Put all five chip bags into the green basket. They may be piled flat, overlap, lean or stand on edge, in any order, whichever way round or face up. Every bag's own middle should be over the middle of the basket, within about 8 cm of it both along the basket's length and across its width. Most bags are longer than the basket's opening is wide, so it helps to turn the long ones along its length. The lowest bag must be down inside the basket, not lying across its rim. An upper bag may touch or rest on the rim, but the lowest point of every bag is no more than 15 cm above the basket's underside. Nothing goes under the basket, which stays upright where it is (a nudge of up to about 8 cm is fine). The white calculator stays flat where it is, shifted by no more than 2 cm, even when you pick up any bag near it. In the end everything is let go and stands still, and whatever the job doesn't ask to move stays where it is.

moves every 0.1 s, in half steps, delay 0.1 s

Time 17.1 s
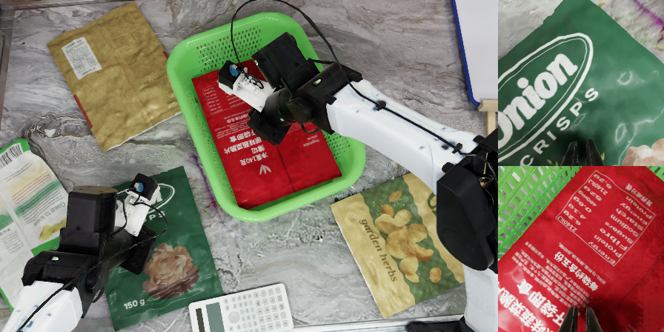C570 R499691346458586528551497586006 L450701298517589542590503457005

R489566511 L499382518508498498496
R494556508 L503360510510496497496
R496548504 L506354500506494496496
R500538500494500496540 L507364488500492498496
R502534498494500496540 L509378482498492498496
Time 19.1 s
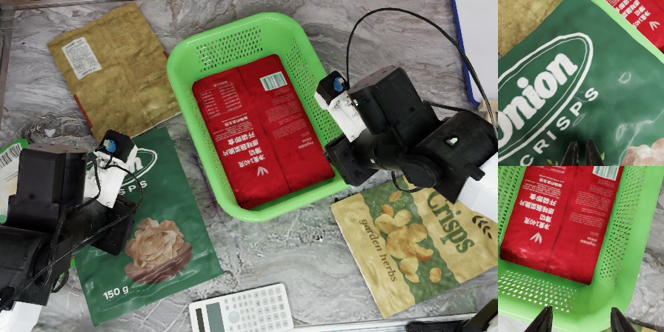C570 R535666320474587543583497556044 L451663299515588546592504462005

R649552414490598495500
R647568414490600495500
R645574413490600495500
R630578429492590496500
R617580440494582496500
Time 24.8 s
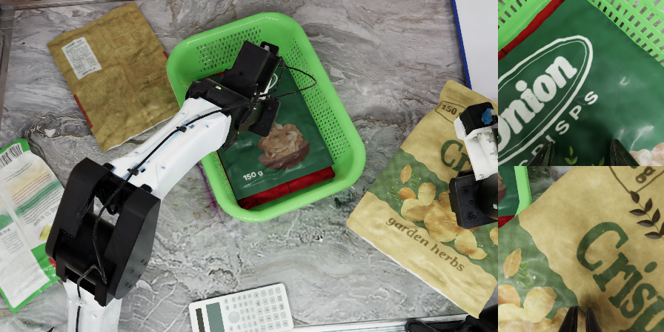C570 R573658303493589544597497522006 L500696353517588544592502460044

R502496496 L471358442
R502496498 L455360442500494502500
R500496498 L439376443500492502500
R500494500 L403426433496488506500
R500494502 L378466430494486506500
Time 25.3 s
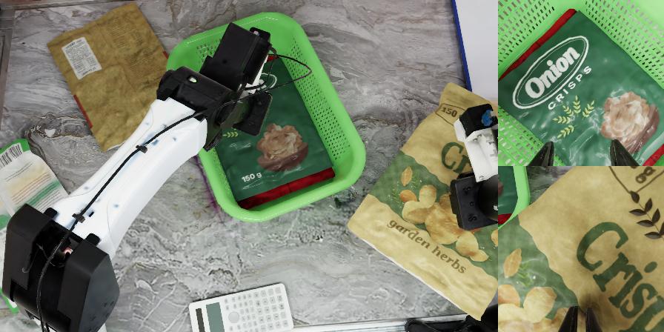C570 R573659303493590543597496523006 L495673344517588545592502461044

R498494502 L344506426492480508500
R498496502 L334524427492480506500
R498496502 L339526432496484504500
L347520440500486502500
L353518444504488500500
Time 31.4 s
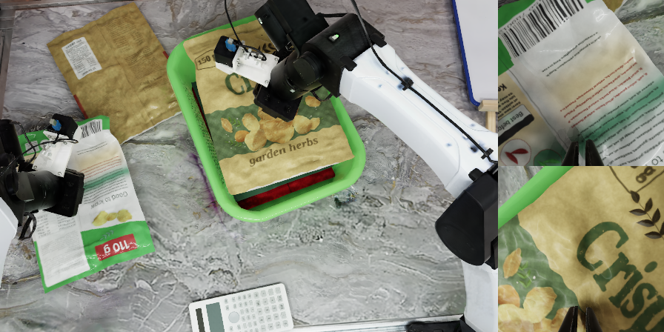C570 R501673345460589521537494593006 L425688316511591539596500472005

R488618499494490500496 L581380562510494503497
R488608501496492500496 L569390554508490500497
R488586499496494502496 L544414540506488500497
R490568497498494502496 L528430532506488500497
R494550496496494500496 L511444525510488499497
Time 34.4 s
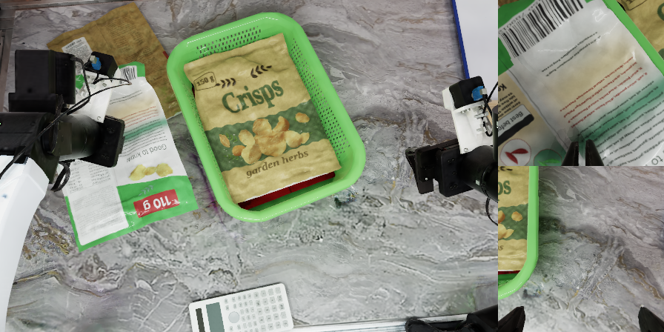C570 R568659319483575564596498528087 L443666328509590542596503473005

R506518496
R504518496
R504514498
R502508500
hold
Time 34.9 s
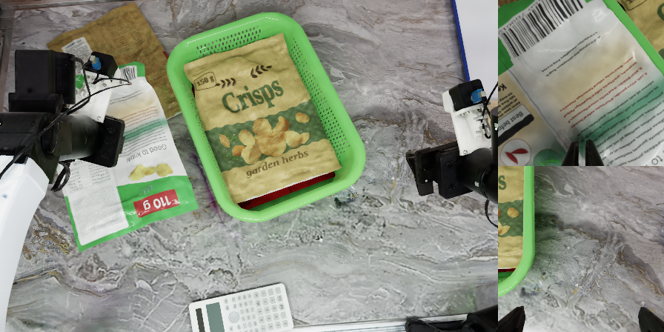C570 R569661319484576563596498527087 L443666328509590542596503473005

hold
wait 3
L514500505
L530502510
L565502523
L588504537
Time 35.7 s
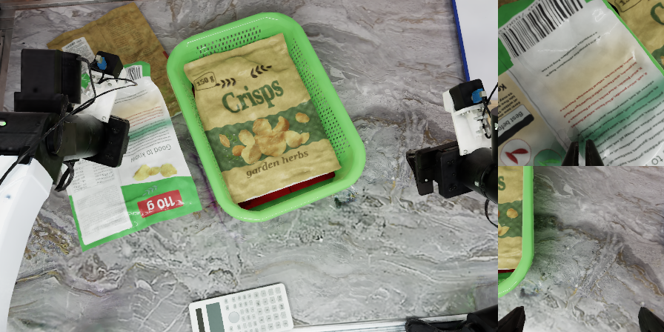C570 R569661319484576564596498526087 L446665328511590543596503471005

L615512552
L629518561496492504497
L633520563498490504497
L631518563498486504497
L621520558498484504497
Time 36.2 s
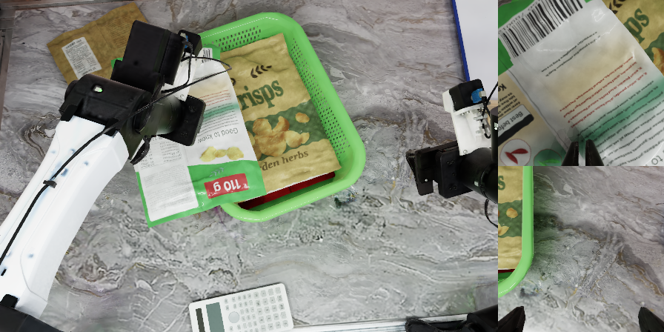C570 R569661319484576563596498526087 L475664337514590542593502464005

L619520556498484504497
L602540545496486506497
L588556539494486508497
L557584527491488510497
L537604522493488510497
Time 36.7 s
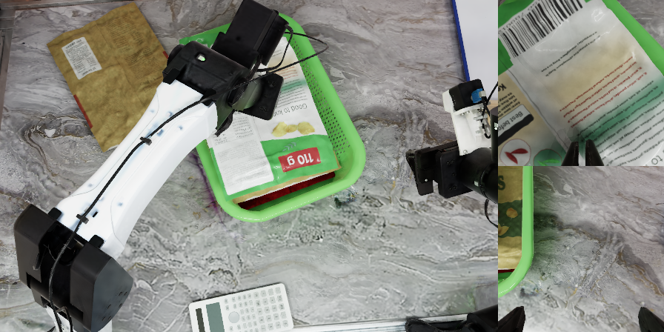C570 R569661319484576563596498526087 L501666347515589544594501465005

L511618513495490510497
L499626512498490508497
L495620512498492506497
L497606516500494504497
L499580518504494504497
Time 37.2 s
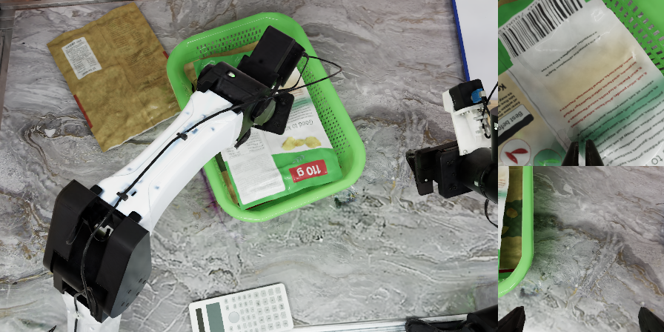C570 R569661319484576563596498526087 L504683347512591541595502467005

L499566514502494504497
L497552510502494506507
L494546508500494506500
L490546503498494508500
L488546499496494508500
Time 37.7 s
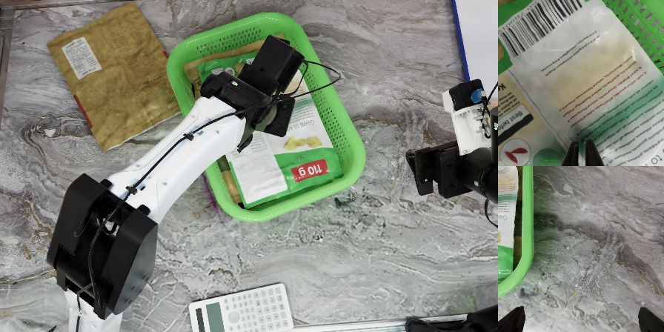C570 R569661319484576563596498526087 L505687349514589543595501468005

L488546497496494508500
L486542495495494510540
L488532495496496508540
L489504485494498508523
L487482473492498506500
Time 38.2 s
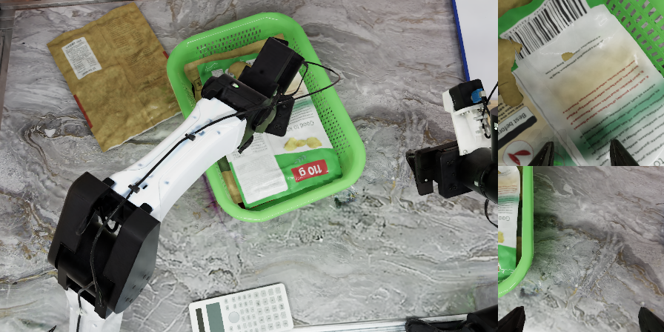C570 R569661319484576563596498526087 L504688350512588545595502470044

L482444461492498506500
L476404453494500506500
L454382458
L435370473
L400396495504500500500
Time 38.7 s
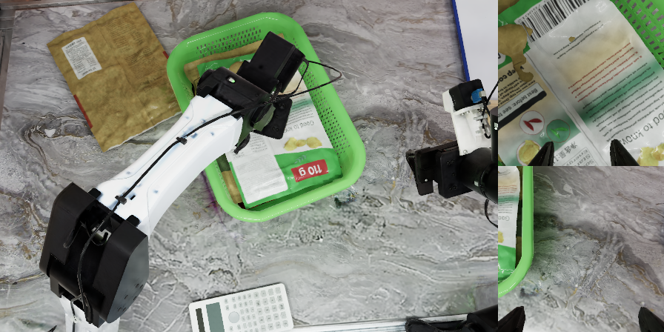C570 R569661319484576563596498526087 L501680345510590541595504470044

L371430515
L346464530502502500500
L340488532500506502500
L348502536500510500500
L361498549504514498500
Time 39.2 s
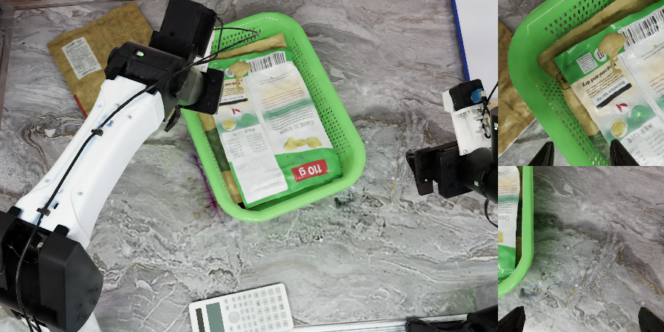C570 R569661319484576563596498526087 L472671351506590543597504477044

L375508562506514496500
L382524570504512498500
L393548585500510498500
L401564591498508500500
L417572586498508498500
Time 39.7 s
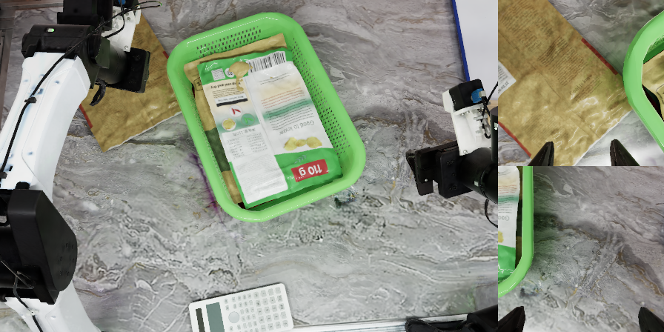C570 R569661319484576563596498526087 L443677364505591542598504479044

L430574578498506498500
L457574562500506498500
L477572553502508498500
L496566536504508498500
L504558532506508496500
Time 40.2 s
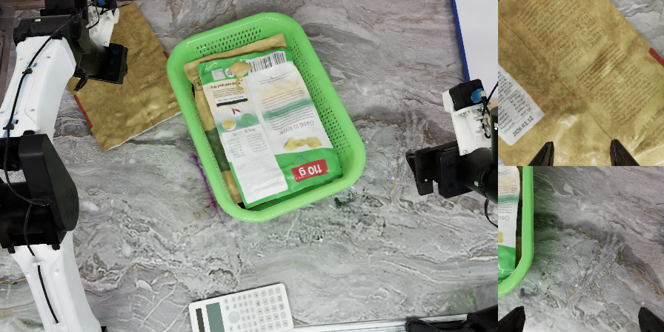C570 R569661319484576563596498526087 L430696376504592538598504480044

L505542526506506496500
L505538516504506496500
L506536506502506496500
L506532500
L506524498
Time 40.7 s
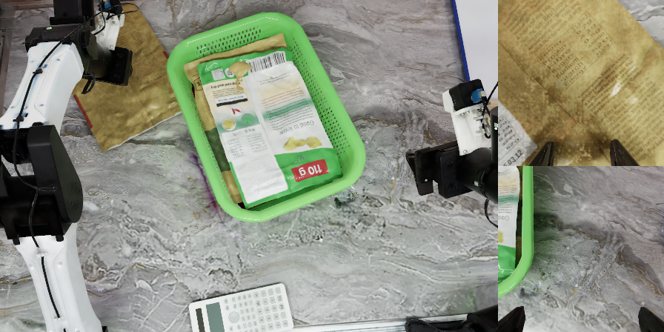C570 R569661319484576563596498526087 L430702379505591541598504479044

L506518498
L506516498
L504516496496504498500
L504516496496504498500
L504514496
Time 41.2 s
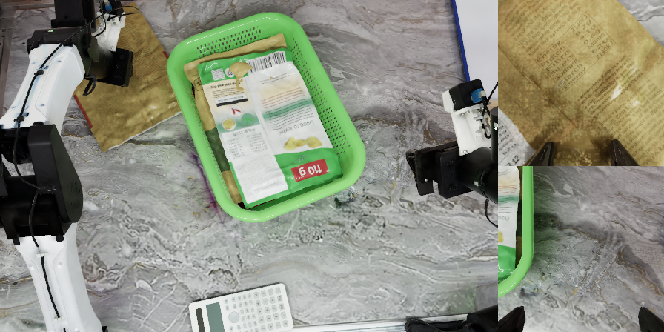C570 R569661319484576563596498526087 L430703380505591542598505479044

L504514496
L504512496
L504512496
L504512494
L502512494
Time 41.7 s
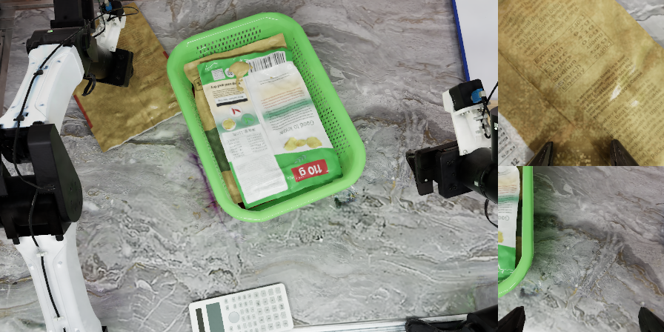C570 R569661319484576563596498526087 L430703380506590542597504477044

L500510494
L500510494
L500510494
L498510494
L498510494
L498510494
L498510496
L498510494
L500508496
L498508494
L498508494498500500460
L498508494498500500460
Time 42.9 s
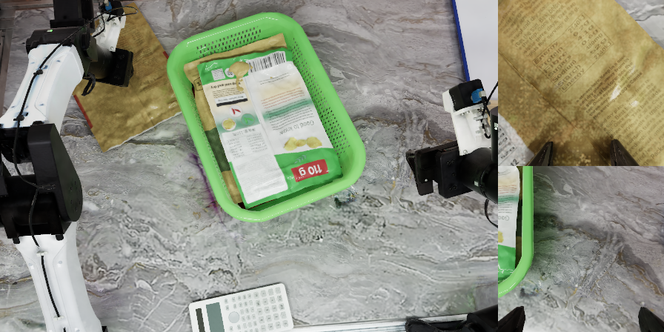C570 R569661319484576563596498526087 L431703380507590542597503477034

L498510492496500502476
L499512488494498502500
L497514488494498502500
L497512488494498502500
L497512490494498502496
L499510490
L498508492
L498508492
L496476498502500500496
L496444506508500502496
L492434498508504500496
L489426489510508501496
L480416469512518501496
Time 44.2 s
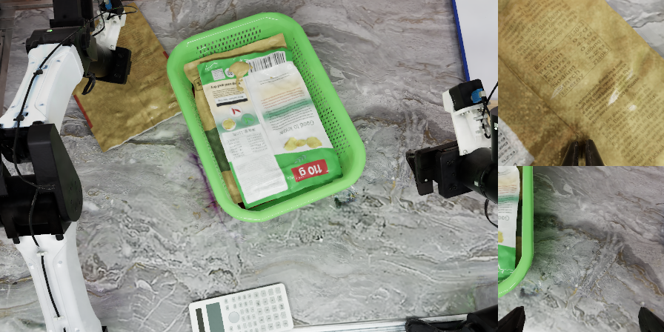C570 R569661319484576563596498526087 L431702381508590543597503477005

L469406450516528503496
L463398432518532501496
L463388432522534501496
L479372439526528501496
L493360448528524501496
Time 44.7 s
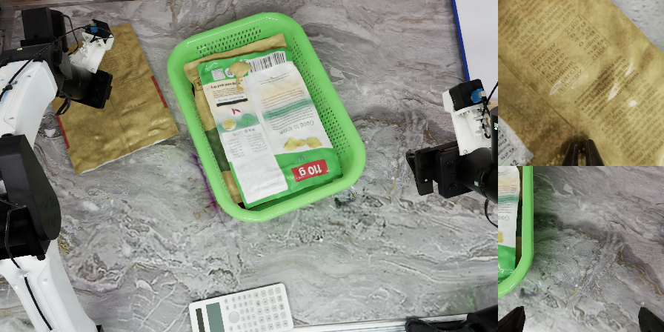C570 R569661319484576563596498526087 L424701365514592537593500464005

L514342459530518502496
L524330469530514502496
L532332472528510501496
L538344468522506501496
L542366468518504501496
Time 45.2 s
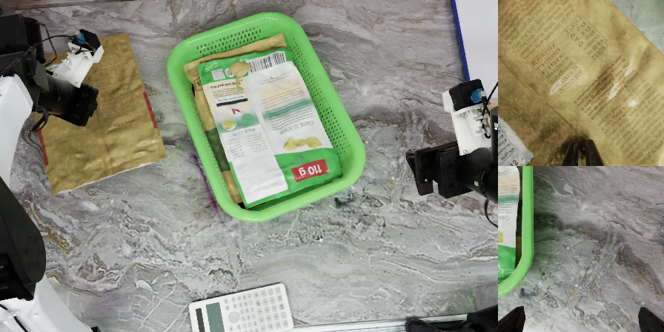C570 R569661319484576563596498526087 L425687352516592535591500458005

L540384470514504501496
L527398479516500501496
L515404489518498501496
L506408502522496501496
L503410512526496501496
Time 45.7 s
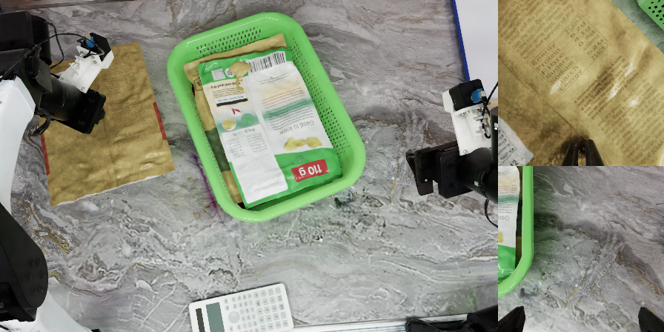C570 R569661319484576563596498526087 L431681344518594528589497455005

L503410518528498501496
L503410522530498502496
L503408524532498502496
L503408526532498502496
L503414526530498504496
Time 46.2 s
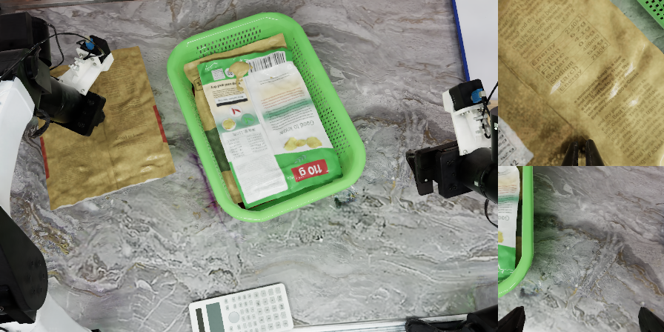C570 R569661319484576563596498526087 L432680343518594528590496456005

L501428524526500501496
L499452518520500501496
L499480510510500501496
L500498504
L500506502
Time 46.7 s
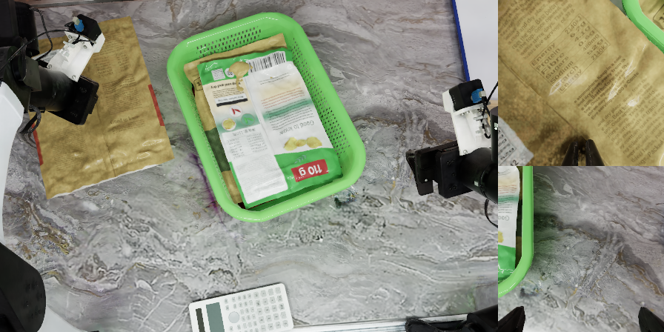C570 R569661319484576563596498526087 L432669346516590540590503456005

L500506500
L500506500
L502506498
L502506498
L502506498
L500506498
L500506498
L500506498
L516506499
L532504500
L566502501
L594500501
L622498500
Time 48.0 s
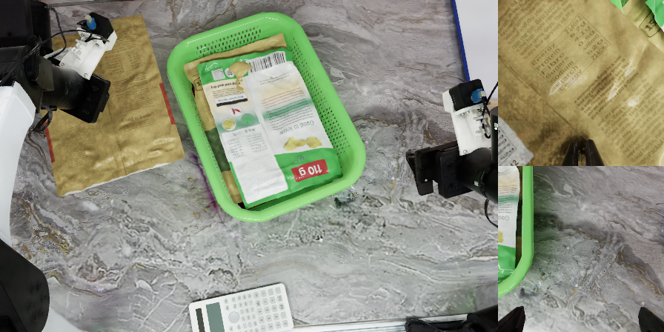C570 R569661319484576563596498526087 L439669347518590540589502454005

L636494501498492504496
L638492503500488504496
L636490509500484504496
L627490517502482504496
L621496518502482506496
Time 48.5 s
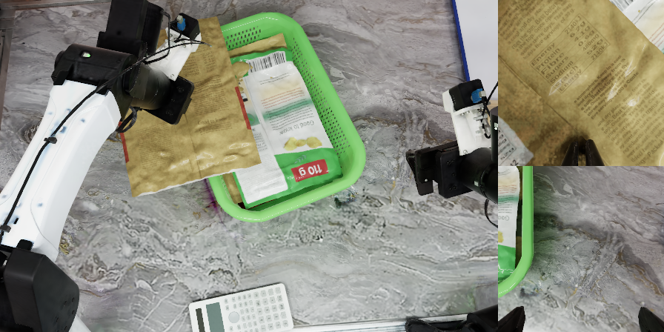C570 R569661319484576563596498526087 L472668346521590538587501451005

L615502514500482506496
L612506512498482506496
L590524511498482508496
L572542508498482508496
L538568504497484510496
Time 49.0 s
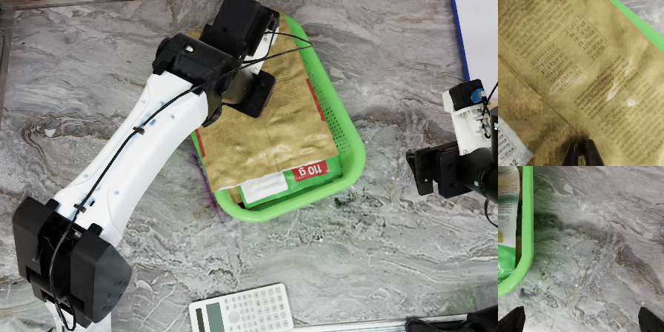C570 R569661319484576563596498526087 L500668347521590539588500453005

L520580509500486508496
L501582516504488506496
L493584518504490506496
L493570518504494506496
L495554518506494504496
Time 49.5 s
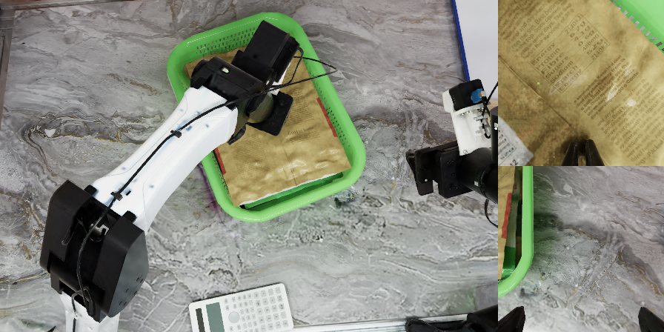C570 R569661319484576563596498526087 L504682346517591537590501456005

L495534518506496504496
L493526514504496504496
L491520512504496506540
L492520508502496506540
L486508499500496506527
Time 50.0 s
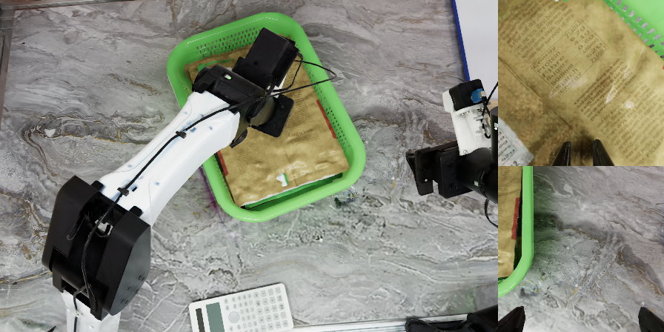C570 R569661319484576563596498526087 L505684348519590540590501456030

L481496489497496510500
L475464479498496508500
L470432466500496508500
L451406445504496504505
L435382433510496501505
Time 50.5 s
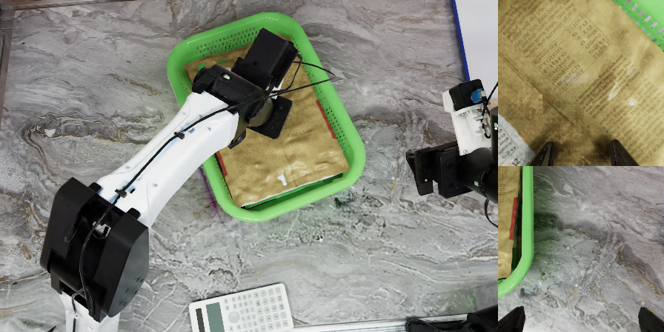C570 R569661319484576563596498526087 L503683345517591538590502457044

L412394413518496497516
L397420400520496495514
L381456394524496495521
L379466404528496493514
L394466420532498492521
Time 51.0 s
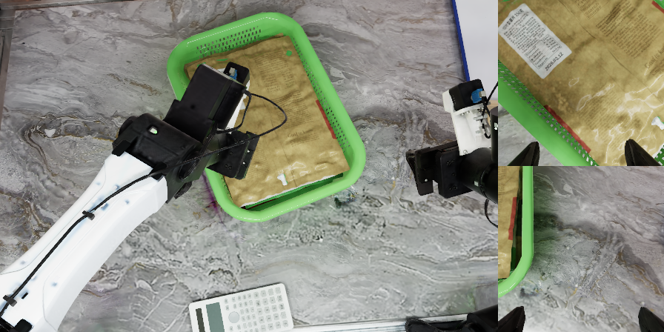C570 R569661319484576563596498526087 L485669324519587545591501459070

L409462433532500492514
L438466457528502493508
L456476470520502495500
L481486489514504499500
L492492498508504500500
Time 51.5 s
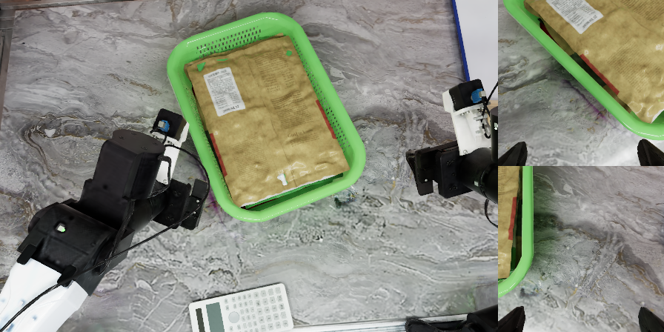C570 R569661319484576563596498526087 L469664311521579557593502462087

L498492504508504500500
L498490504506504500500
L498490504506502500500
L498490504506502500500
L498490504506502500500
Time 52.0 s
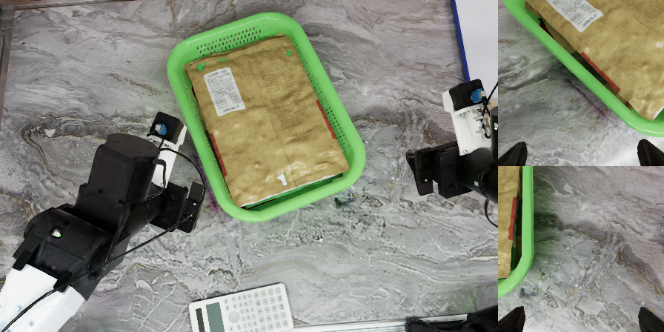C570 R569661319484576563596498526087 L468665310522579558592502461087

L498492504
L498496502
hold
hold
hold
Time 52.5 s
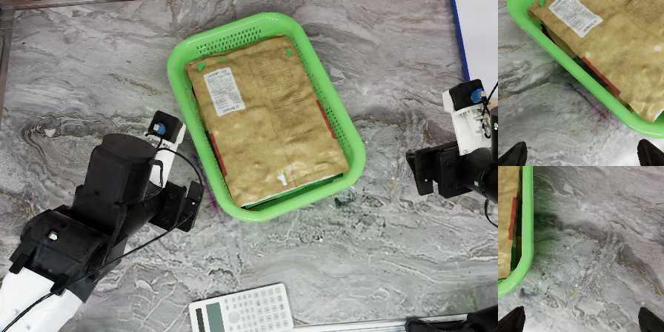C570 R569661319484576563596498526087 L468663311523577559592504461087

hold
hold
hold
hold
hold
